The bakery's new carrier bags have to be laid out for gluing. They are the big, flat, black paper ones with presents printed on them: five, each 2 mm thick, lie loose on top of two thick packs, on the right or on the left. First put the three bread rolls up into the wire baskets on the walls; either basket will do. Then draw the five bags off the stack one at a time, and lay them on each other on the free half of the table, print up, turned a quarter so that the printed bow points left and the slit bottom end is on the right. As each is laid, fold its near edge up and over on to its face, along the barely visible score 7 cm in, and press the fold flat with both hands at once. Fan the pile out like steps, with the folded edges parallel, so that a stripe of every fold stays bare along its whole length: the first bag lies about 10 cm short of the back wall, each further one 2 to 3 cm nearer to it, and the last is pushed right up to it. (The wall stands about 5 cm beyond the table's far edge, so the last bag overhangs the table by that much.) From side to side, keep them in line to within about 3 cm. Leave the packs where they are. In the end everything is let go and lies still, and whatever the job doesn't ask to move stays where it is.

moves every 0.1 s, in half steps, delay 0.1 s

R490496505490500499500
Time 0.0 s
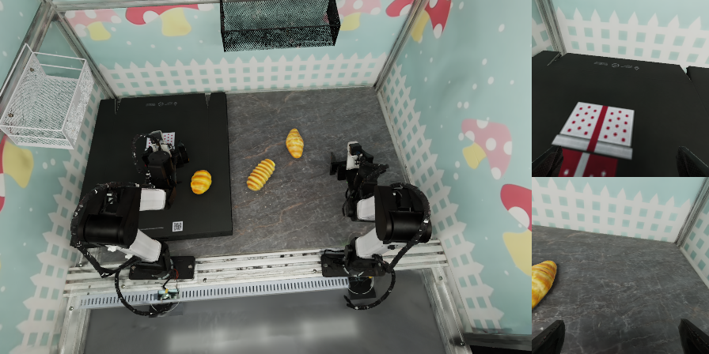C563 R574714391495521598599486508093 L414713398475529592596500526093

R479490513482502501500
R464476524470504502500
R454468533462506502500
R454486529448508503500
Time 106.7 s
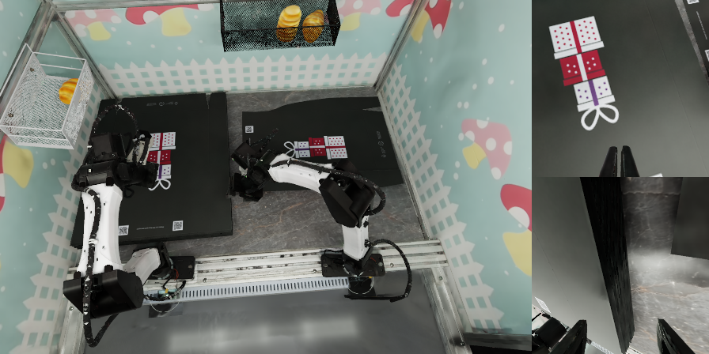C563 R477727351452587489588548497056 L417693360511584552598500479000

R449470511521486523500
R451464511521486523500
R453458511521486523500
R453456511521486523500
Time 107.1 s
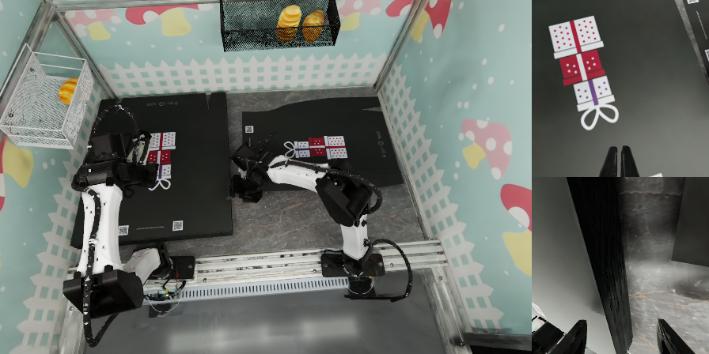C563 R476730351452587489588548498056 L417693360511584552598500479000

R455454509521486523500
R455456509521486523500
R455456509521486523500
R459456509519488521500
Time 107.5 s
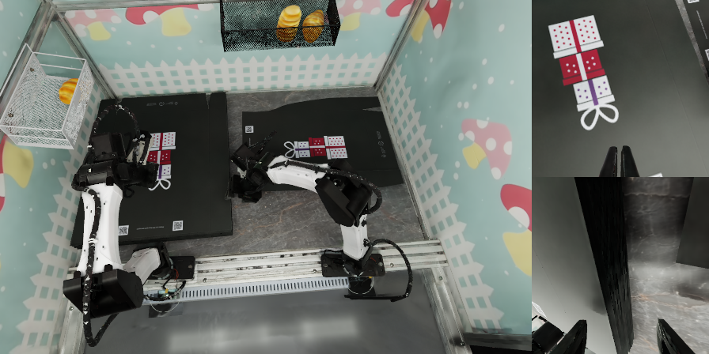C563 R475729352451586489587550500056 L417693360511585552598500479000

R467460510515492519500
R477464511511496515500
R485468511507500510500
R492472507506500506500
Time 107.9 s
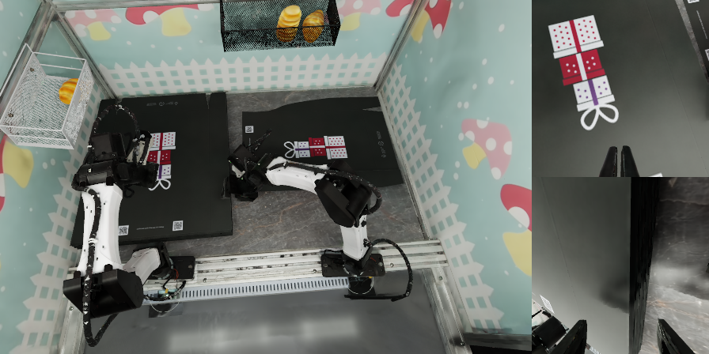C563 R472727352446584491584555506056 L417693360511585552598500479000

R496478504
R496486504
R498494504
hold
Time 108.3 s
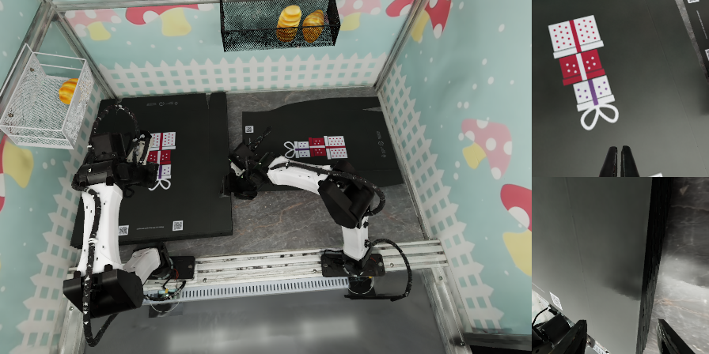C563 R470724353444582493582557508056 L417693360511585552598500479000

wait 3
R502504498
R502504498
R502504498
R502504498
R502504500
hold
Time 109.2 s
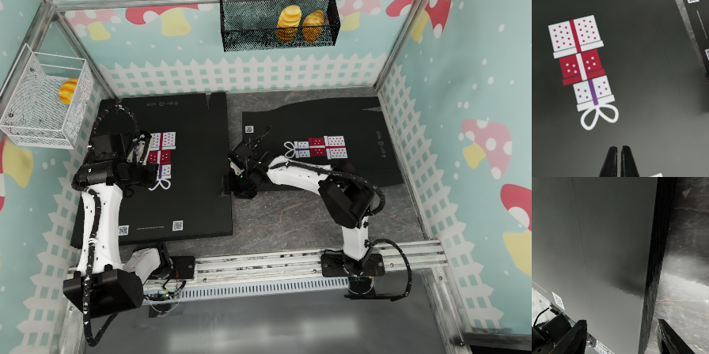C563 R470724353444582493582557508056 L417693360511585552598500479000

R502518500
R502532500
R502548500
R504562500
R506572498
R506574498496502494500
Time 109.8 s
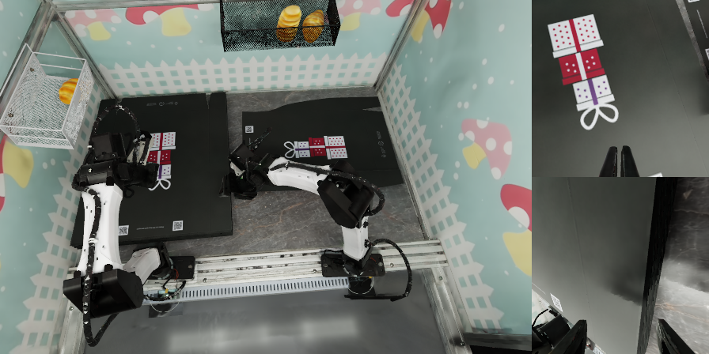C563 R470726353443582494581558509056 L417693360511585552598500479000

R512592497497502488500
R516606495499502482500
R518594493499502484500
R529572490499502486500
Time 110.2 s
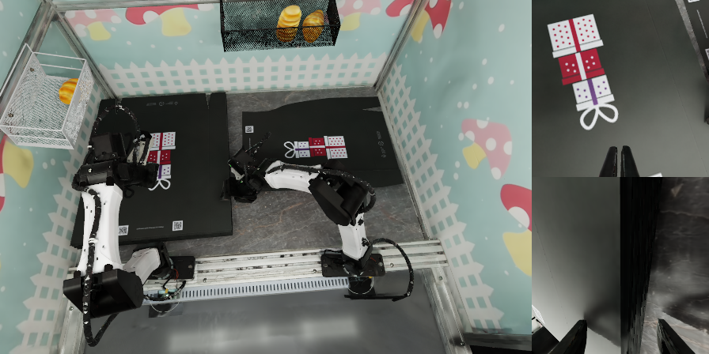C563 R470733353444582494582557509056 L417693360511585552598500479000

R549572481497502482500
R566572476495502478500
R578570471494502476500
R588568468492502471500
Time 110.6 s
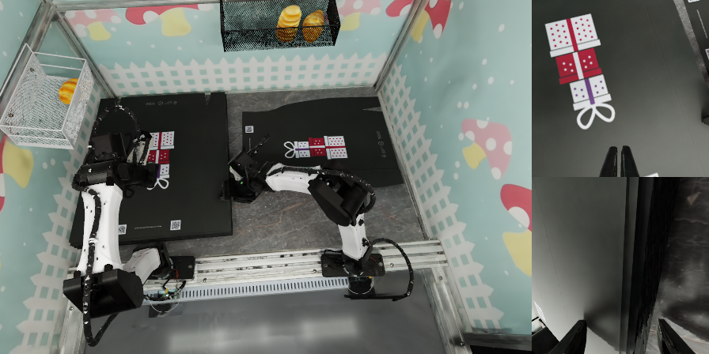C563 R469733353440580496579560511056 L417693360511585552598500479000

R595568462490502469500
R597568462490502469500
R599566462488502469500
R600564470488502469500
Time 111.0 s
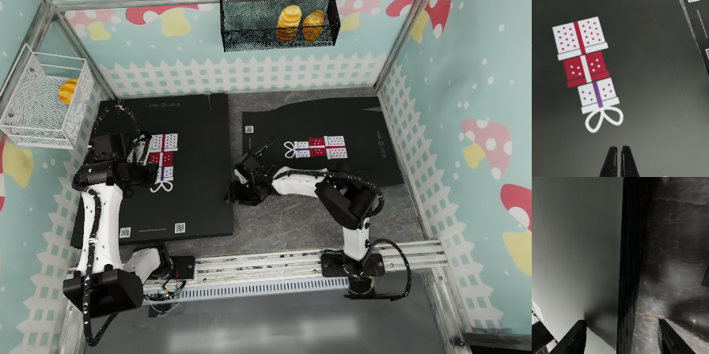C563 R474733351440580497579560512056 L417693360511585552598500479000

R598560476488502469500
R597554480488502469500
R595548480490502469500
R583518479490502473500
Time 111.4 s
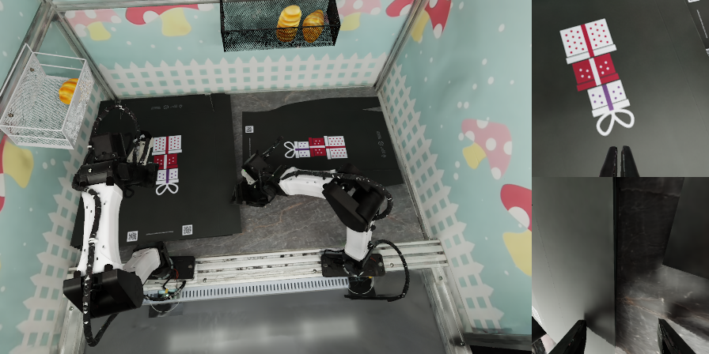C563 R480733350442582496581558511056 L417693360511585552598500479000

R567484480489502479500
R553460481491502483500
R537438488495500492500
R522424505498500502500
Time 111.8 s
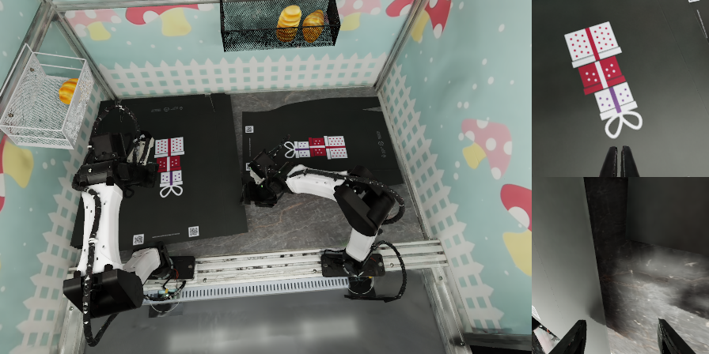C563 R488729348449586494585552508056 L417693360511585552598500479000

R519424517498500506500
R513454541493498514500
R506480561491496519500
R500500570491494523500
